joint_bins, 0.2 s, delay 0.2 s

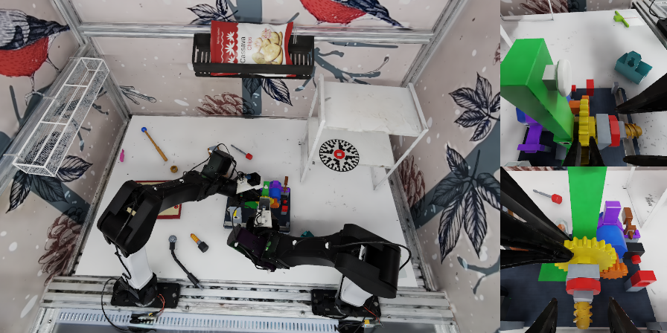R joints 70 94 44 -10 57 55, 246 -50 83, 86 -4 -50, -5 -100 1, 45. L joints -32 106 62 -5 50 42, 298 -30 106, -5 -86 -50, -100 5 0, 8. Camera -108 -19 932, 54 2 -84, 4 -100 0

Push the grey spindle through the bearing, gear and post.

128 128 128 128 128 128 124 128 128 128 128 128 128 0
